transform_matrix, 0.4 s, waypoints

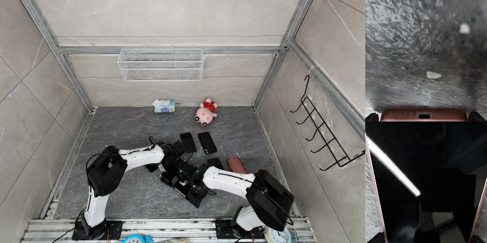R 135 -135 23, -1 0 -100, 79 -62 -1, 72. L 212 -37 18, -25 -29 -92, 79 -61 -2, 82. Camera -117 -57 888, 64 -1 -77, -1 -100 0
right matrix: 0.616 0.788 -0.015 0.135 0.788 -0.616 -0.002 -0.135 -0.011 -0.010 -1.000 0.023; gripper: 0.072
left matrix: 0.558 0.793 -0.246 0.212 0.738 -0.610 -0.291 -0.037 -0.380 -0.019 -0.925 0.018; gripper: 0.082

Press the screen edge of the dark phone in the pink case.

right matrix: 0.620 0.784 -0.017 0.132 0.783 -0.620 -0.049 -0.147 -0.049 0.017 -0.999 -0.005; gripper: 0.062
left matrix: 0.558 0.792 -0.247 0.212 0.737 -0.610 -0.291 -0.037 -0.381 -0.019 -0.924 0.018; gripper: 0.081
